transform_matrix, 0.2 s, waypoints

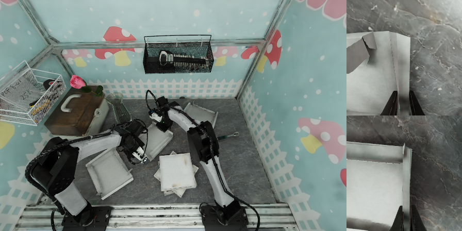R 447 -14 43, 16 24 -96, 82 -57 -1, 9. L 293 116 27, 11 -11 -99, -70 70 -16, 13. Camera -53 -79 796, 62 0 -78, 0 -100 0
right matrix: 0.543 0.824 0.161 0.447 0.787 -0.567 0.244 -0.014 0.292 -0.005 -0.956 0.043; gripper: 0.009
left matrix: -0.707 -0.699 0.111 0.293 -0.708 0.697 -0.114 0.116 0.003 -0.159 -0.987 0.027; gripper: 0.013

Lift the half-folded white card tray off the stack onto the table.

right matrix: 0.551 0.819 0.163 0.446 0.780 -0.574 0.247 -0.013 0.296 -0.009 -0.955 0.044; gripper: 0.005
left matrix: -0.707 -0.698 0.111 0.293 -0.707 0.698 -0.114 0.116 0.002 -0.159 -0.987 0.027; gripper: 0.009
